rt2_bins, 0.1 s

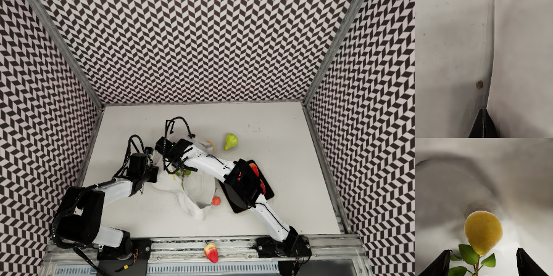R 340 64 79, 38 -10 -92, -27 -96 -1, 71. L 331 233 29, 61 -12 -78, -20 -98 0, 2. Camera -111 -29 978, 54 1 -84, -1 -100 -2

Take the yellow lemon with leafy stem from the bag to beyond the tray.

0 128 128 121 127 128 128 57 128 128 128 128 128 128 255
